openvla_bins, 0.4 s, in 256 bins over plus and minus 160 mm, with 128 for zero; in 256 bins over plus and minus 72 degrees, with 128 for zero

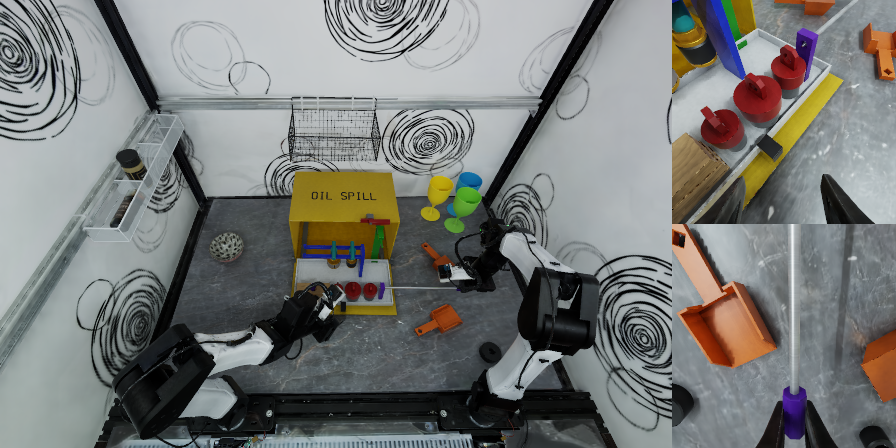R 382 189 909, -17 64 75, 0 -76 65, 15. L -4 250 860, 62 -2 78, 63 60 -49, 55. Camera 901, 1 -64 -77

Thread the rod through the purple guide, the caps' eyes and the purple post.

120 128 128 128 128 128 36 128 128 128 128 128 128 151
